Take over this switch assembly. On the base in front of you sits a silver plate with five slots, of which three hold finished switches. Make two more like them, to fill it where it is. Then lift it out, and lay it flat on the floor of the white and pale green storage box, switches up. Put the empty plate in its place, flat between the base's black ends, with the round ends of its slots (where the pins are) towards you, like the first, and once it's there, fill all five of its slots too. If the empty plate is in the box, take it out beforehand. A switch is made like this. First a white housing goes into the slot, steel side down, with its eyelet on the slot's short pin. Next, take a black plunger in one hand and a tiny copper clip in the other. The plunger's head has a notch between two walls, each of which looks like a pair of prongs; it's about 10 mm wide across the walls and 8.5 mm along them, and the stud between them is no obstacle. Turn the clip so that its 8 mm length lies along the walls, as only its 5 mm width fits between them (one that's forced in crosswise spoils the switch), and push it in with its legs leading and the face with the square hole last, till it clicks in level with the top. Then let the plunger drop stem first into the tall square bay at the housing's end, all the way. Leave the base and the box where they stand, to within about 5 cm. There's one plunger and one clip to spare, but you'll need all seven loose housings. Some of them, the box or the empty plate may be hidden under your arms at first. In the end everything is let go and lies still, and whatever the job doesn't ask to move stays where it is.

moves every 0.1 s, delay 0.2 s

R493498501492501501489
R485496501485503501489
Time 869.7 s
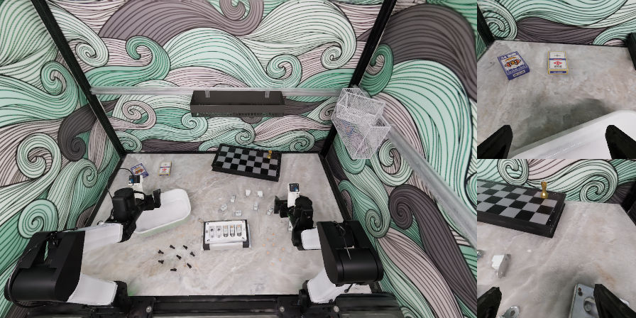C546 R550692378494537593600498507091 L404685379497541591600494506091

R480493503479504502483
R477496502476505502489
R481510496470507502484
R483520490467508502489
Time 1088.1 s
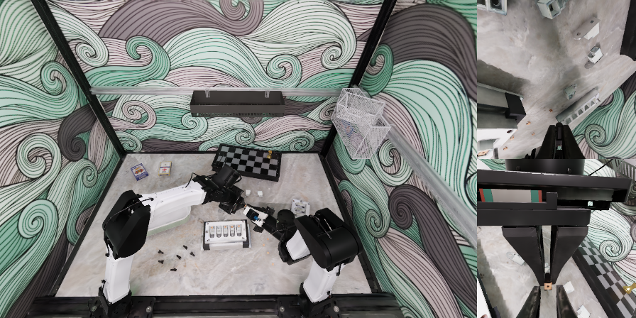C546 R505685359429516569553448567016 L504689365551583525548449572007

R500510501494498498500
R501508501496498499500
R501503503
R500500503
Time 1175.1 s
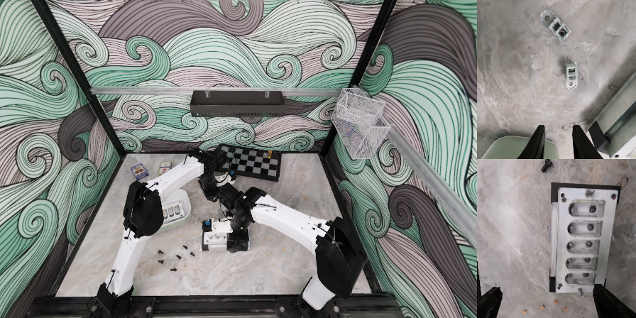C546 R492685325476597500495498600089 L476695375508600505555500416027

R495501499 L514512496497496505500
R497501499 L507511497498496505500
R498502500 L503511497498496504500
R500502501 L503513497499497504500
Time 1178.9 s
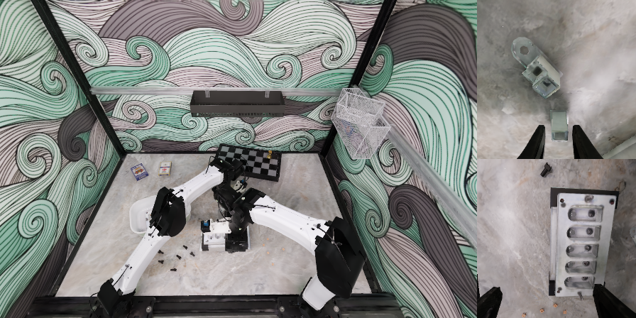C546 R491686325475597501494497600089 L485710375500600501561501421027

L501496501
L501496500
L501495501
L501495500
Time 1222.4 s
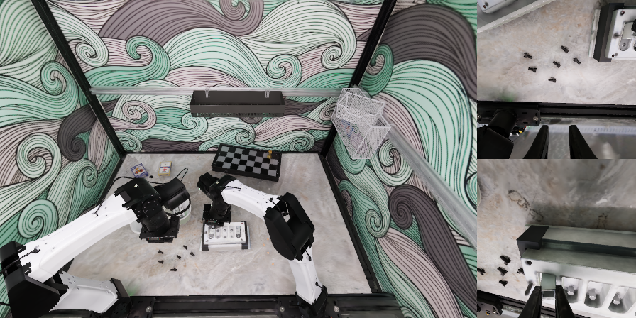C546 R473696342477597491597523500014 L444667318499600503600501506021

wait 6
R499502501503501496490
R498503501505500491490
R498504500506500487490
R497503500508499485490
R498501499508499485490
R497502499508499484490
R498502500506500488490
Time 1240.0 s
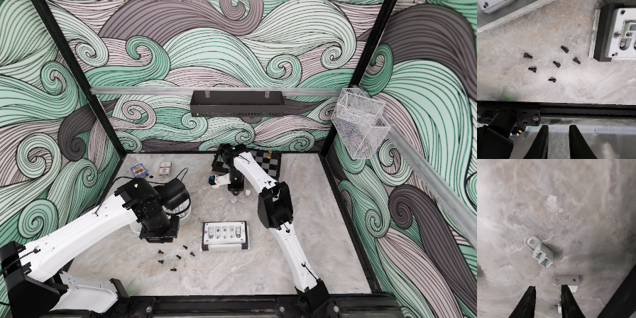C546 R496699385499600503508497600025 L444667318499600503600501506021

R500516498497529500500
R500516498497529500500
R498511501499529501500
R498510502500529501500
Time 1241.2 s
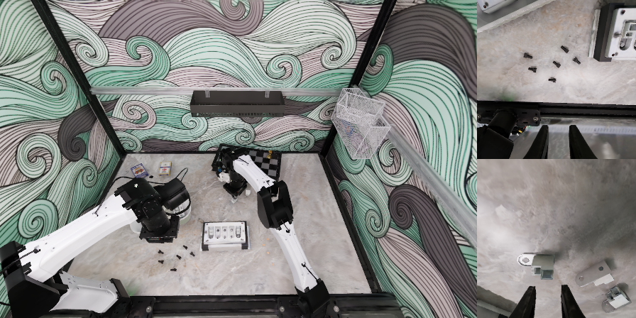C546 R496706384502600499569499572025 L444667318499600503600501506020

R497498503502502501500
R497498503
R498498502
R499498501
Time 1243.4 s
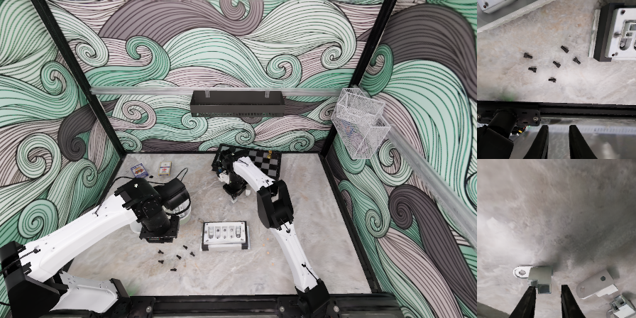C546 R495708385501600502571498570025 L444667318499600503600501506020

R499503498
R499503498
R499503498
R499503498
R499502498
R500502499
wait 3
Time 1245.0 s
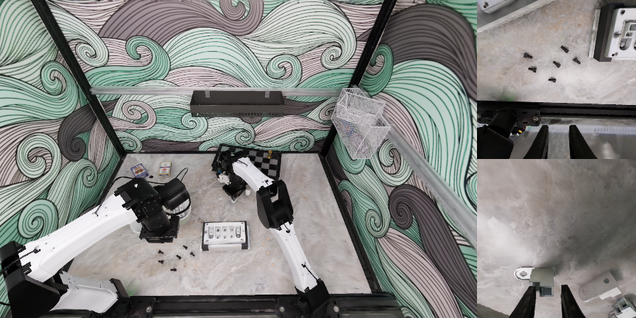C546 R495709385501600501570499571025 L444667318499600503600501506020

R500501500500500500474 L490487505501500499500
R500501500500500500488 L483494502
R501501500500500500488 L479505498499501501500
R500500500500500500488 L483507494
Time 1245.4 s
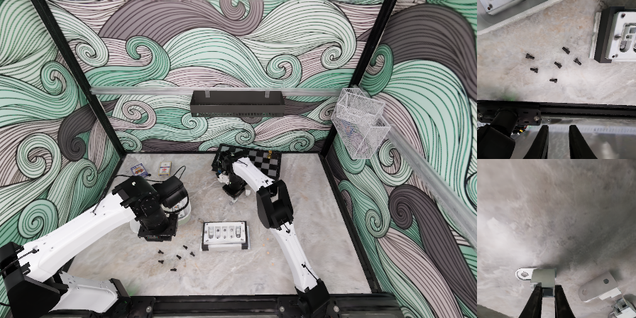C546 R495709385501600501570499571013 L442666319499600504600501508020

R500500500 L490505496
R500498498499500500490 L497501498
R500495496498500501490 L497501498
R496482491498494503490 L497501498
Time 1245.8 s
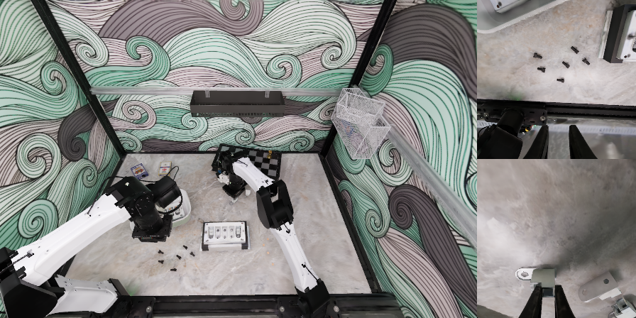C546 R495709385501600501570499571013 L438667318498600502600502507020

R493470486499489505490 L497501498
R489459478500484507490 L498500499
R484451473501482509490
R484457475501483509490
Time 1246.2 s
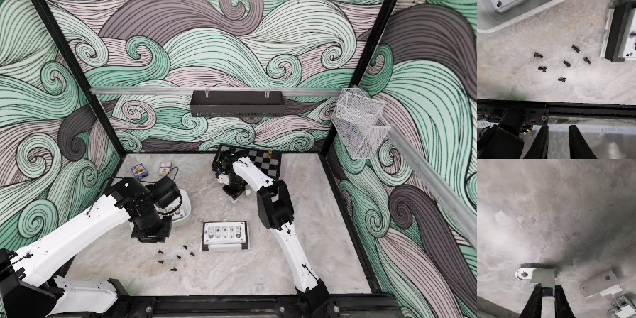C546 R494703381498600501564501577013 L438667318498600502600502506020

R483465472501483509490
R484473468499482508490
R485478470499484507490
R480475470501483508490
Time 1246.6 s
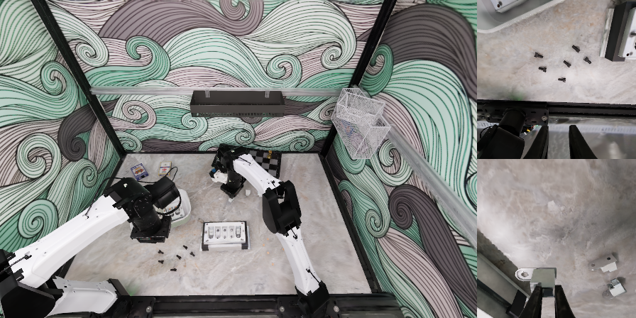C546 R491694373493600501551503586013 L437667318498600502600502506020

R479475467502483509490
R481478470501485509490
R482480468501484508490
R483484466501484507490
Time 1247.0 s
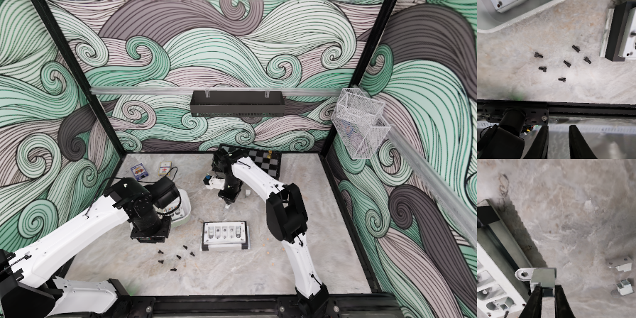C546 R487687361487599499534505594013 L437667318498600502600502506020

R487488465500485506490
R484491466500485507490
R483494471500486508490
R483497474500487508490
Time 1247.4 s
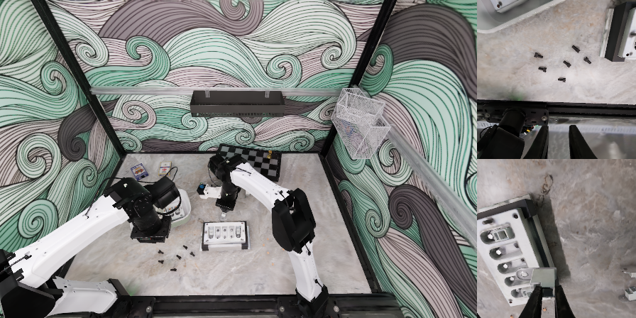C546 R485685351485599497521506598013 L437667318498600502600502506020

R484497478500489507490
R487496486500492507490
R489498491501494507490
R491501493500495506490
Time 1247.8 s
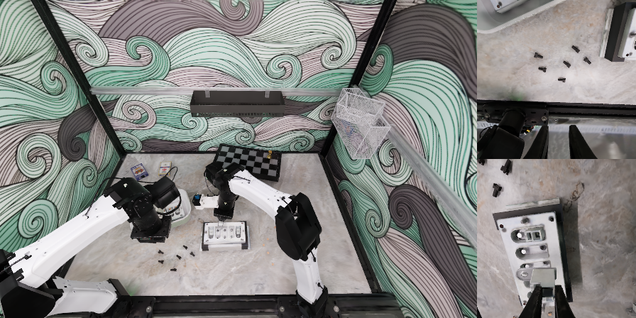C546 R482686343482598495509507599013 L437667318498600503600502506020

R491503493500495506490
R490502494500494506490
R490502494500494506490
R491500494500495506490
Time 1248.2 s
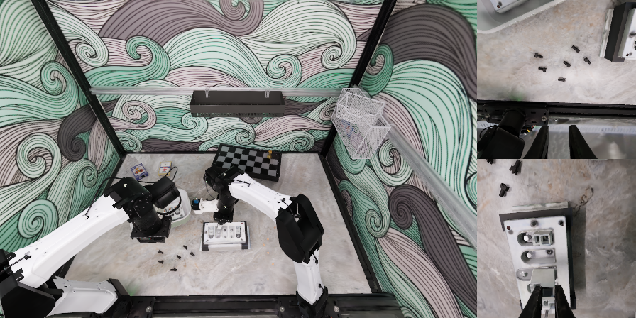C546 R482688341481598494505507600013 L437667318498600503600502506020

R491500494500495506490
R491498495500496505490
R491496497500497505490
R492494497500498504490
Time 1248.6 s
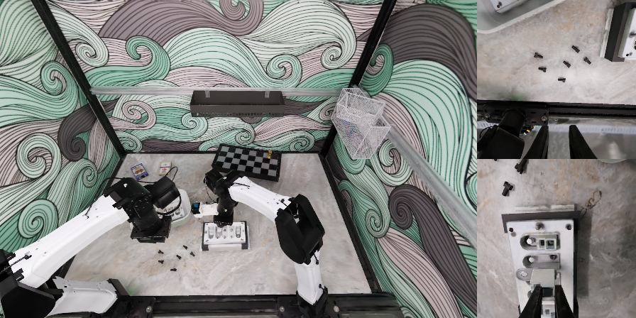C546 R481690340479598494501507600013 L437667318498600503600502506020

R494495497499499504490
R495495497499499504490
R495495497499499503490
R496495498499499503490
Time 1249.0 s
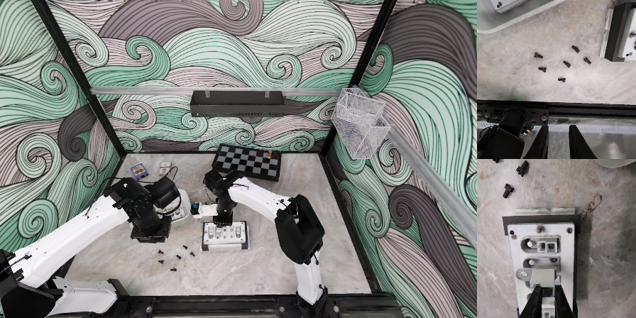C546 R480690340478597494500506600013 L437667318498600503600502506020

R497496499
R497497499
R498497500
R499498501
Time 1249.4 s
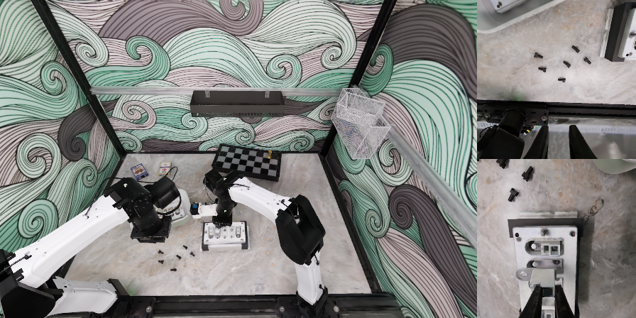C546 R479690339476597492499508600013 L437667318498600503600502506020

R499498501
R499498501
R499498501
R500498501
hold
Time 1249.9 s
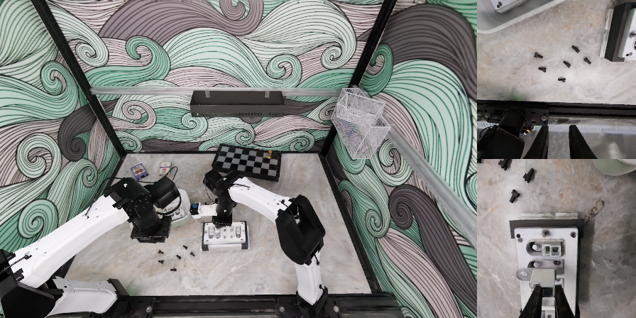C546 R479689339476597492499508600013 L437667318498600503600502506020

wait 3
R501503502
R501507503
R501509504
R502512504500501500490
R502513504
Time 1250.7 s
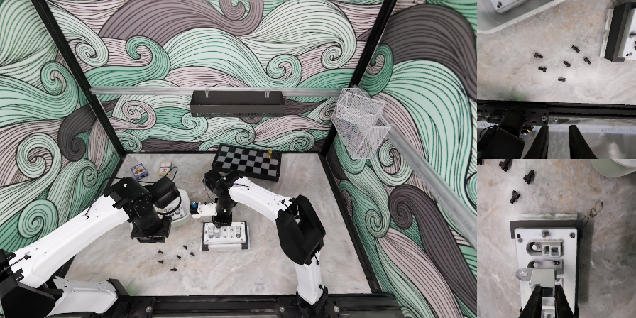C546 R479689339475597493499507600013 L437667318498600503600502506020

R503516503
R504517503
R504517503498502499490
R504516502
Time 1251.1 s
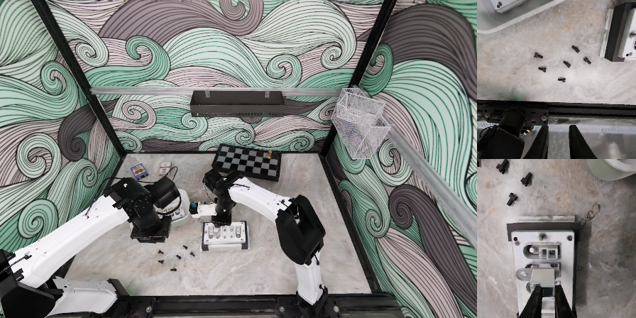C546 R478690340474596494498506600013 L437667318498600503600502506020

R504515501498502499490
R505514501497502498490
R505514501497502498490
R505512501497502498490
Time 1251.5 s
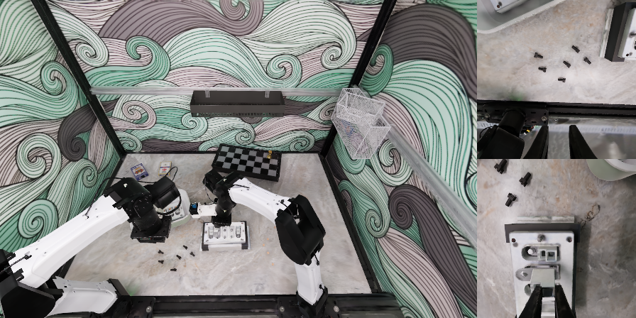C546 R478691340474596494498506600013 L437667318498600503600502506020

R504512501497501498490
R503511500498501498490
R502509499
R501505499
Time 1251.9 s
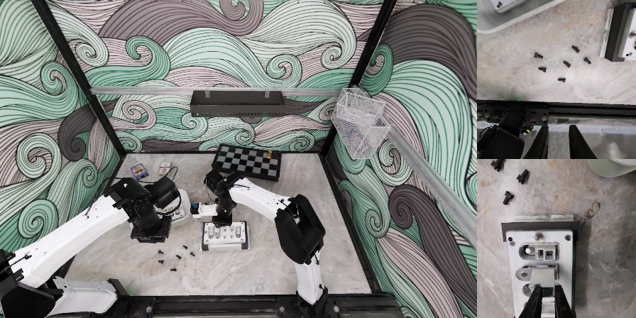C546 R479692341475596493499507600013 L437667318498600503600502506020

hold
hold
hold
R502500503
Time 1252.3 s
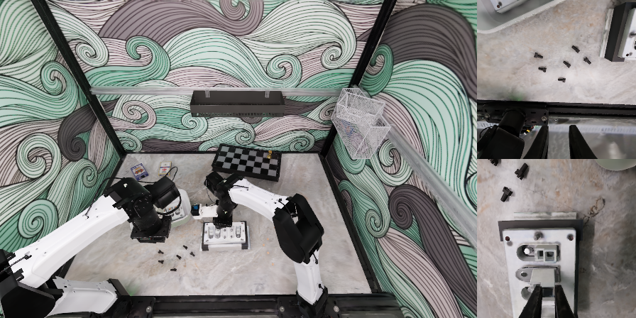C546 R479694340475597492500508600013 L437667318498600503600502506020

R504500505
R505500505
R504499504
R502499502
R502501502
R501503501
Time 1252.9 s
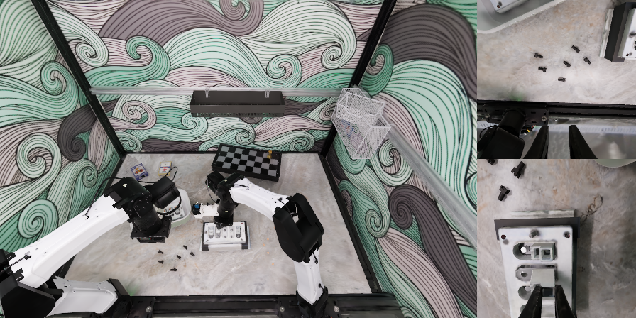C546 R480694341475597492501508600013 L437667318498600503600502506020

R501505501
R501507501
R501507500
R501506500
R501503501
R501502501
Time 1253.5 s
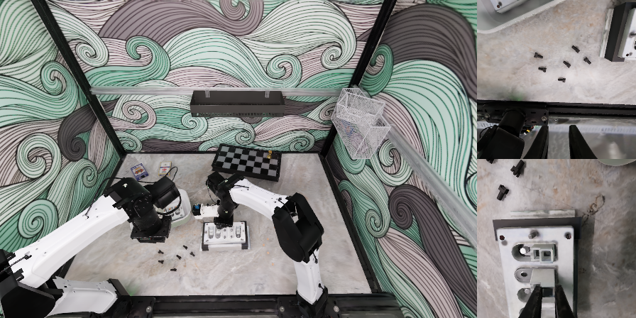C546 R480695341475596492501509600013 L437667318498600503600502506020

R501502501
R501502501
R501502501
R501502500
R501502500
R502502500
hold
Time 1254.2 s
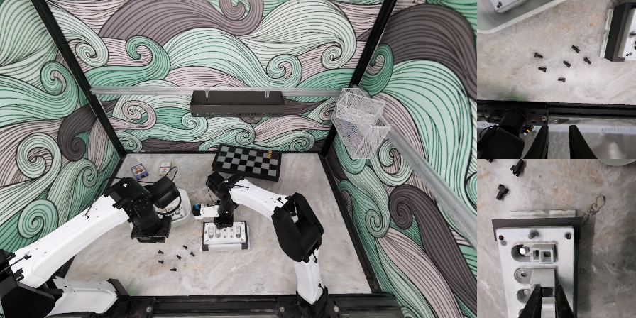C546 R480696341475596492500508600013 L437667318498600503600502506020

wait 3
R500500501502499495490
R499502500504499490490
R498502501505499486490
R498502501506499484490
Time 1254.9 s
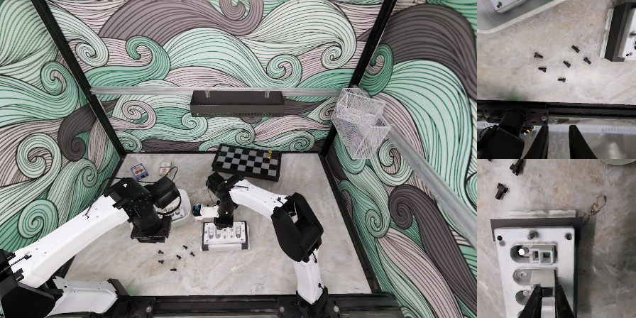C546 R480696341477597492499508600013 L437667318498600503600502506020

R499501501506501483490
R499502501506501483490
R500501501505502488490
R501501501503502493490
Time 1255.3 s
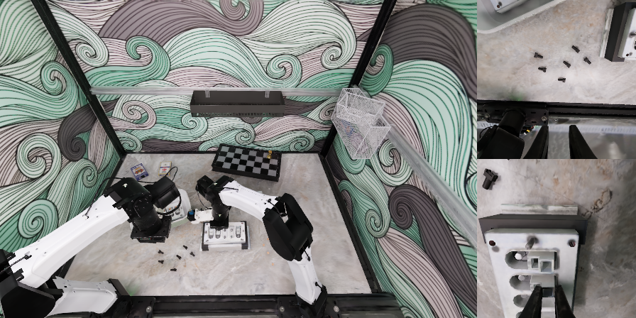C546 R479698341494600499496501600013 L437667318498600503600502506020

R502500502501502497490
R501500501500502498490
hold
hold
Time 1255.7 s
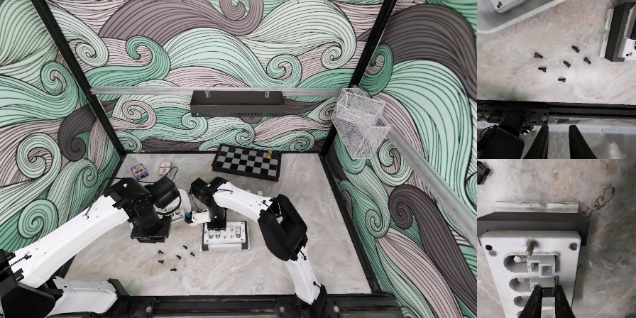C546 R479698341498600501496499600013 L437667318498600503600502506020

R500500500
R500500500501501499514
R501500500501501499507
R500499500500501500505
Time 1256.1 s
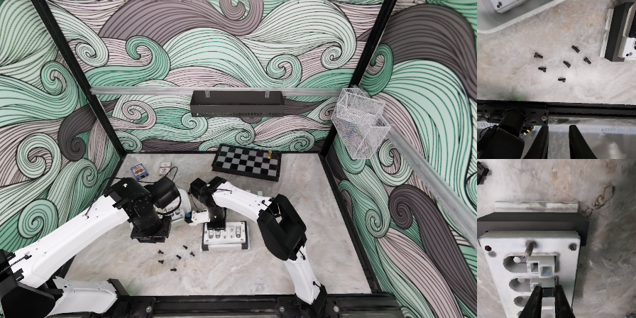C546 R479698341499600501497499600014 L437667318498600503600502506020

R498498498
R498498498
R498498498
R498498498
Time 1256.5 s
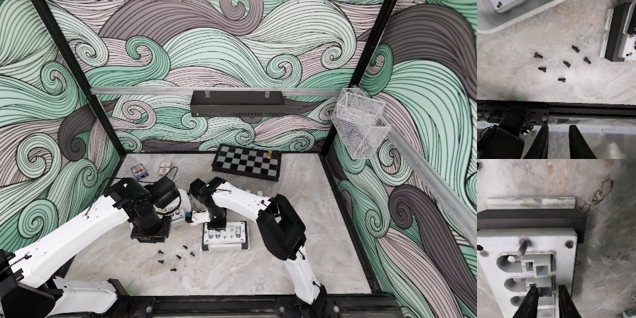C546 R480698342501600502498498600020 L437667318498600503600502506020

R500493497499500500500
R502487495498500499500
R502482495
R501480496
R501480496
R501479496
R511483507
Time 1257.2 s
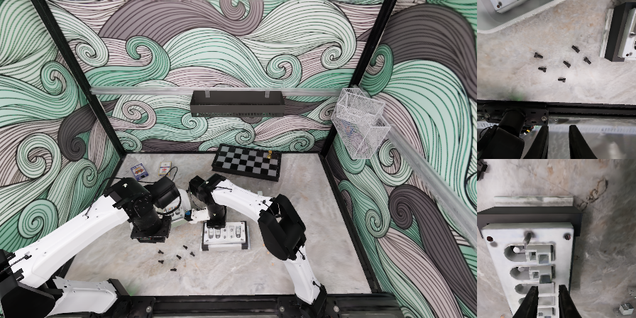C546 R480693342502600502499498600020 L437667318498600503600502506020

R522486518
R523491519499499499500
R528494525499499499506
R528496526500497498506
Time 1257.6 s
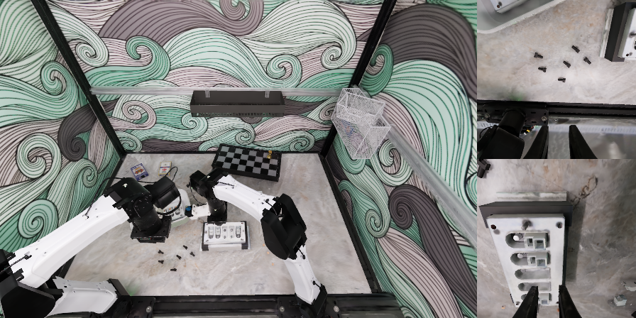C546 R483689346502600502500498600020 L437667318498600503600502506020

R530498530500496498500
R524499523500496498500
R525501524500496497500
R526502525500496497500
